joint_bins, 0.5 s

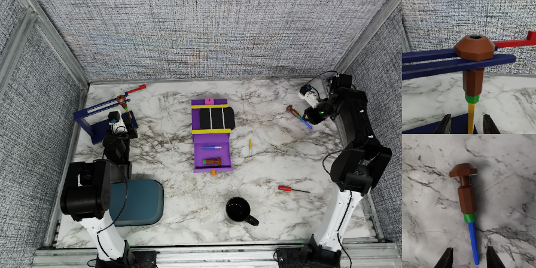R joints -14 137 122 -60 -13 -45, 520 -397 63, 30 15 -94, 53 -85 3, 32. L joints 4 119 45 69 -1 -1, 512 343 106, 99 8 -9, 8 -100 1, 32. Camera 32 49 914, 44 -1 -90, -2 -100 0

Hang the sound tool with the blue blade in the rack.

125 139 140 122 125 114 88 128 124 121 129 128 129 88
